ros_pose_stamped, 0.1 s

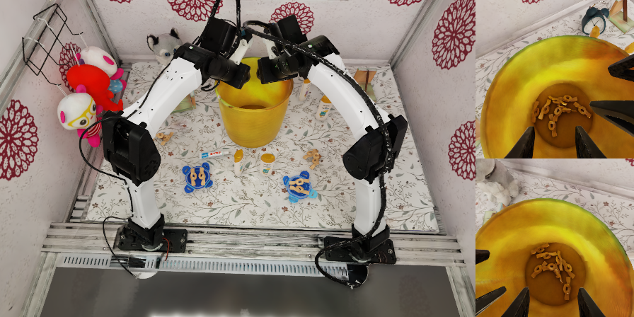R 446 -14 256, 54 33 -77, 38 -92 -13, 43. L 437 63 253, 56 -39 -73, -54 -84 3, 38. Camera -190 34 873, 49 3 -87, 5 -100 -1
right_pose: {position: {x: 0.4459, y: -0.0138, z: 0.2564}, orientation: {x: -0.926, y: -0.163, z: -0.315, w: 0.125}}
right_gripper: {position: 0.0432}
left_pose: {position: {x: 0.4375, y: 0.0626, z: 0.2535}, orientation: {x: 0.895, y: -0.258, z: 0.346, w: 0.116}}
left_gripper: {position: 0.0383}

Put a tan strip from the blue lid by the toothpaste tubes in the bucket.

right_pose: {position: {x: 0.4395, y: -0.0196, z: 0.2624}, orientation: {x: -0.929, y: -0.154, z: -0.311, w: 0.128}}
right_gripper: {position: 0.0434}
left_pose: {position: {x: 0.4339, y: 0.0724, z: 0.2637}, orientation: {x: 0.891, y: -0.264, z: 0.352, w: 0.112}}
left_gripper: {position: 0.0393}
